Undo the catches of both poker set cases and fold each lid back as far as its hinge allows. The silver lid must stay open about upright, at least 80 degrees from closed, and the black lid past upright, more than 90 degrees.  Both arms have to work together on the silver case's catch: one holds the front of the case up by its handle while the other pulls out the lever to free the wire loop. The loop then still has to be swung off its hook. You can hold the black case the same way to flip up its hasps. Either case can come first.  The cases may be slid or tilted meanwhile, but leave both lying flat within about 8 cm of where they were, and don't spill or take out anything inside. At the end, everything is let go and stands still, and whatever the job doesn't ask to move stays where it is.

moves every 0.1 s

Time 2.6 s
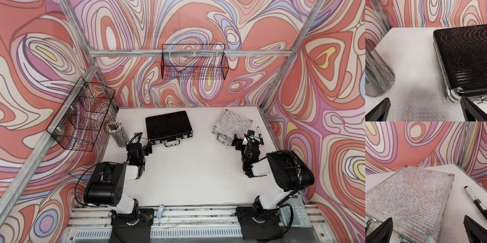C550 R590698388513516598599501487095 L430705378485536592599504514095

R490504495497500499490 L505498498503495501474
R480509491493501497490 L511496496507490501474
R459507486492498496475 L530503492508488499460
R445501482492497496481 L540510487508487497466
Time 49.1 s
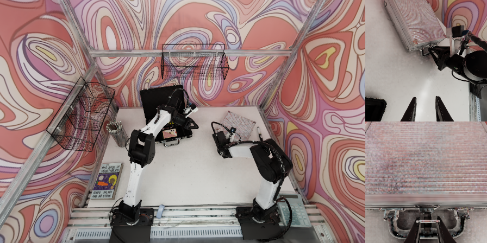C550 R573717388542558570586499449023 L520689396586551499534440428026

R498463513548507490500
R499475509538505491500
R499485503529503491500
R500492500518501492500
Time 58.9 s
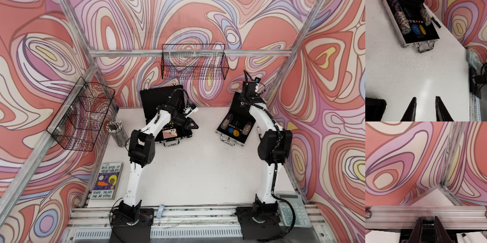C550 R606663441548539578585500448018 L520689396586551499534440428026

R504508505
R504508502497500500515
R503508501497500500515
R503508500497500500510
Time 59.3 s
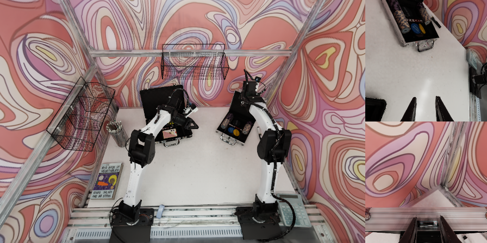C550 R606663442548539579585500448031 L520689396586551499534440428026

R502508499
R502508499497500499500
R502508499
R503488503507501497500
R504467508517502494500
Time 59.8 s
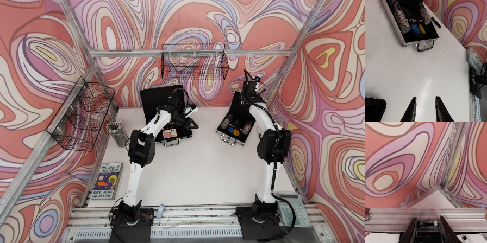C550 R607662442548538579586500448032 L520689396586551499534440428026

R494461491522503491500
R484455471525504490500
R473463450521504491500
R464469441517503492500
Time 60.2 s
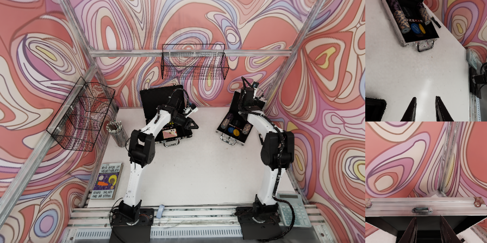C550 R603663434552525582585497447032 L520689396586551499534440428026

R465473447515502494500
R471473453514502496500
R480473463513502498500
R485476469510501499500
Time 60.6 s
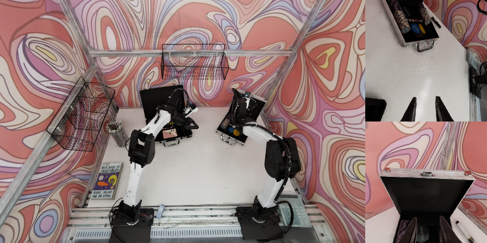C550 R593666421551521583586493449032 L520689396586551499534440428026

R491475479510501499500
R495473486509501500500
R498472491510502501500
R499471492509502501500
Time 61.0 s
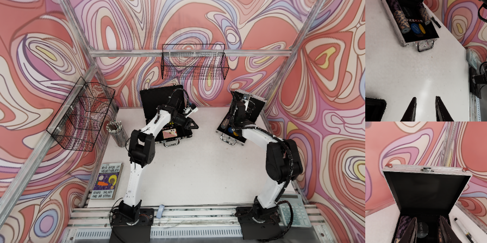C550 R591667419551520584586492449032 L520689396586551499534440428026

R498472492509501501500
R498472492509501501500
R498475493508501501500
R499483495506501501500
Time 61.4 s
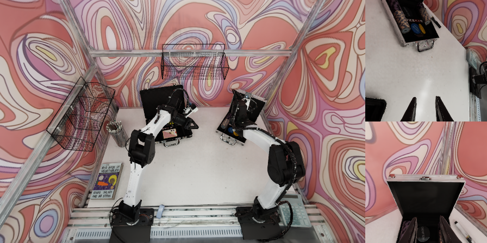C550 R591660417552514584585497448032 L520689396586551499534440428026

R500495498
R500504500
R499506500
R499505501
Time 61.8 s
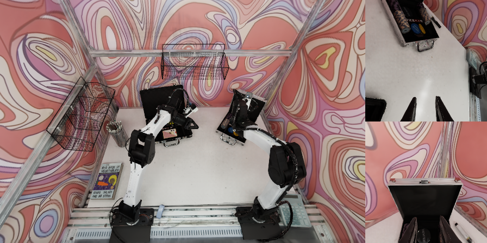C550 R591658417552513584585498448032 L520689396586551499534440428026

R499504501
R499504501
R499504501
R499504501
R499504501
R500504501
R500504501
R500504501
R500504501
R500503501
R500503501
R500503501
R500502501
hold
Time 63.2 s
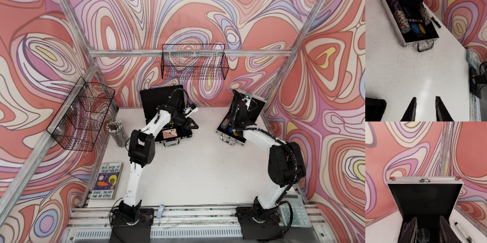C550 R591659417552514584585497448032 L520689396586551499534440428026

hold
hold
hold
hold
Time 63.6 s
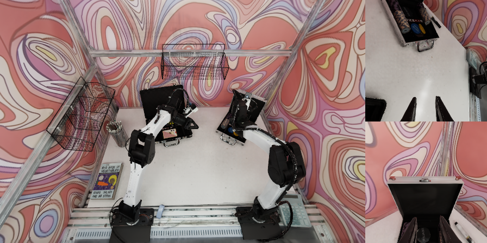C550 R591660417552514584585497448032 L520689396586551499534440428026

done
